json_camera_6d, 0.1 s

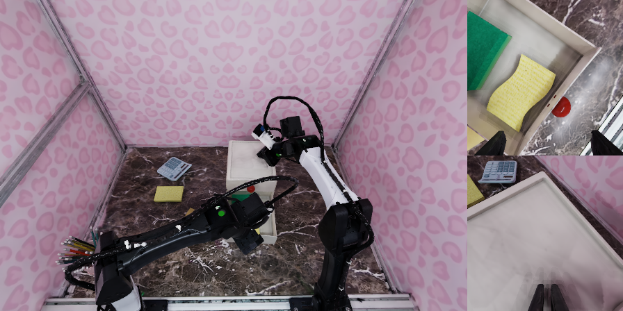R 106 -5 869, -55 12 82, 60 -63 49, 8. L 43 247 713, 28 41 87, 55 67 -49, 76. Camera 896, 0 -65 -76
{"right": {"position": [0.106, -0.005, 0.869], "rotation": [-0.575, -0.770, -0.276, 0.603, -0.627, 0.494], "gripper": 0.008}, "left": {"position": [0.043, 0.247, 0.713], "rotation": [0.785, -0.618, 0.039, 0.553, 0.672, -0.492], "gripper": 0.076}}

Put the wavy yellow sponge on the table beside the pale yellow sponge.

{"right": {"position": [0.113, 0.015, 0.886], "rotation": [-0.593, -0.785, -0.180, 0.623, -0.589, 0.515], "gripper": 0.007}, "left": {"position": [0.048, 0.241, 0.728], "rotation": [0.912, -0.405, -0.058, 0.284, 0.728, -0.624], "gripper": 0.077}}
